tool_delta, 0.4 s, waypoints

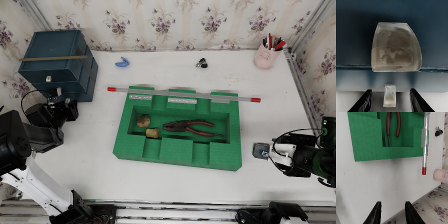R 277 545 172, -19 84 51, 14 -49 86, 32. L -458 721 438, -2 42 91, 100 -2 4, 50. Camera 748, -4 88 47, 100 4 0

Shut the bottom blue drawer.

R500500500500500500501 L510496501502504501501
